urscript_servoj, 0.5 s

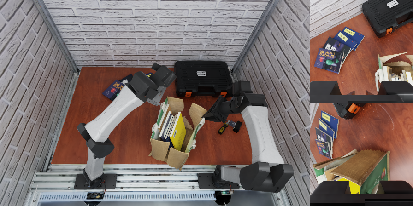R joints -5 76 77 -71 -29 35, 244 -220 232, 34 45 -83, -47 -68 -56, 11. L joints -51 113 139 -85 -24 -17, 298 28 302, 61 -10 -79, -40 -90 -20, 22. Camera -118 25 928, 54 -1 -84, -1 -100 1
servoj([-0.0837, 1.3184, 1.3394, -1.2466, -0.5054, 0.6181]) # right
rq_move(215) # right
servoj([-0.8900, 1.9784, 2.4192, -1.4838, -0.4208, -0.2932]) # left
rq_move(178) # left

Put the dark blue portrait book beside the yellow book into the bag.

rq_move(255) # right
servoj([-0.7512, 1.8396, 1.8758, -0.9603, -0.6374, 0.0760]) # left
rq_move(145) # left
